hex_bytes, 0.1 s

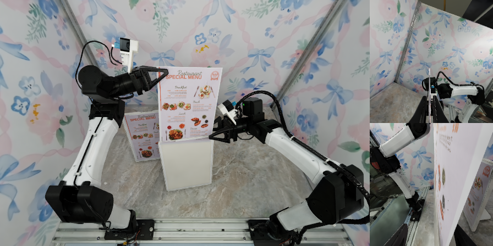R 100 482 344, -98 9 -20, -15 36 92, 59. L -64 261 411, 95 -18 24, 16 -36 -92, 8. Camera 797, 0 78 63, 100 0 0

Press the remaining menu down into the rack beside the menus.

7FD8068028008008005B27E87FF7F180880B7FEFFF
